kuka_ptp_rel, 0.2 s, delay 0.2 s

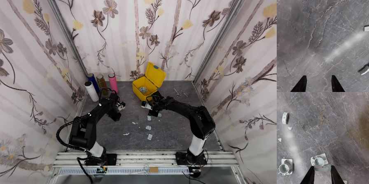R joints 32 106 74 -38 -16 -36, 321 -42 71, 12 41 -91, 95 -32 -2, 28. L joints -12 91 62 -56 6 26, 278 229 71, 7 -11 -99, -64 -77 4, 41. Camera -131 62 897, 63 -1 -77, -1 -100 1

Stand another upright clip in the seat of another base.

R: PTP_REL {A1 -7.56, A2 -1.23, A3 -4.02, A4 0.60, A5 -1.85, A6 -5.72}
R: GRIP(23.5)
L: PTP_REL {A1 -6.32, A2 12.17, A3 14.93, A4 -9.60, A5 2.06, A6 -6.67}
L: GRIP(41.5)
